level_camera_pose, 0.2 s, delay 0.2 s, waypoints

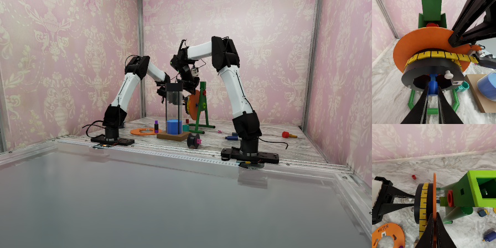R 42 54 1212, 31 70 65, 90 1 -44, 5. L 3 119 1274, 83 36 -43, -46 0 -89, 16. Camera 273, 0 19 98, 100 0 0
R511514553531570565590501456005 L501530569583536457454500411016

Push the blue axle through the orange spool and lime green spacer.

R512513552533570563590498455000 L503530567583536458455500411000
